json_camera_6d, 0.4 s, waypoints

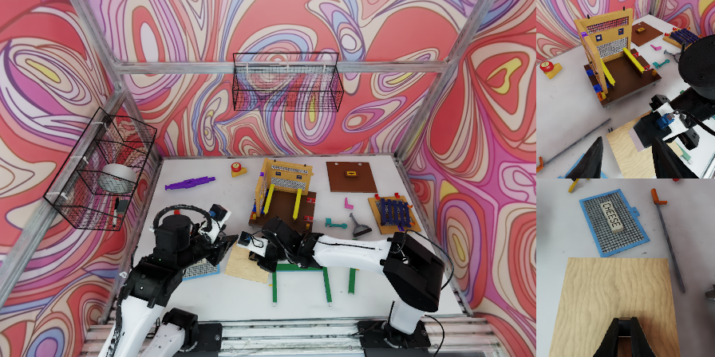R -50 252 834, -68 32 66, 22 -77 60, 12. L -109 151 711, 56 -18 81, 76 49 -42, 42. Camera 905, -1 -63 -77
{"right": {"position": [-0.050, 0.252, 0.834], "rotation": [-0.698, -0.553, -0.456, 0.217, -0.769, 0.601], "gripper": 0.012}, "left": {"position": [-0.109, 0.151, 0.711], "rotation": [0.316, -0.853, -0.415, 0.764, 0.488, -0.422], "gripper": 0.042}}

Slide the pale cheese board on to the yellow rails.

{"right": {"position": [0.018, 0.188, 0.861], "rotation": [-0.698, -0.558, -0.448, 0.217, -0.761, 0.611], "gripper": 0.000}, "left": {"position": [-0.109, 0.151, 0.710], "rotation": [0.316, -0.853, -0.416, 0.764, 0.488, -0.422], "gripper": 0.043}}
